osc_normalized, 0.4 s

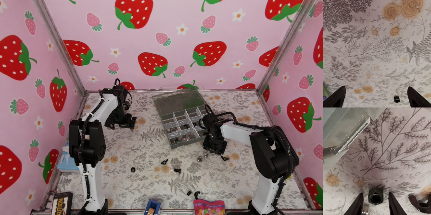R 316 -195 17, 9 -4 -100, -45 -89 0, 40. L 402 256 102, 0 0 -100, -12 -99 0, 96. Camera -124 46 900, 64 1 -77, 0 -100 -2

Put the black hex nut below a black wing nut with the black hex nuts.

[0.000, -0.007, -0.002, -0.011, 0.007, 0.010, 1.00, 0.000, 0.000, 0.000, 0.000, 0.000, 0.000, -1.00]
